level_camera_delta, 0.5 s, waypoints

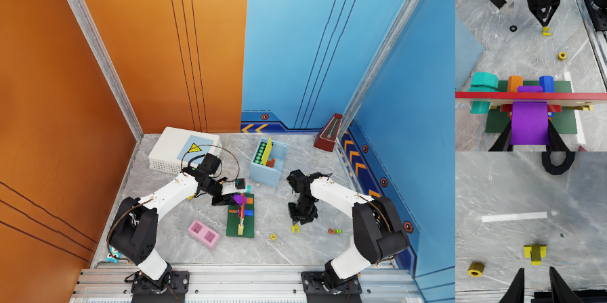R 286 848 331, 0 98 -18, 100 -1 -3, 30. L 26 757 387, 70 71 -4, -7 1 -100, 34. Camera 900, 0 77 64, 100 0 0

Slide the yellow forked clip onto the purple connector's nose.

R500528497499503501501 L500500500500500500466
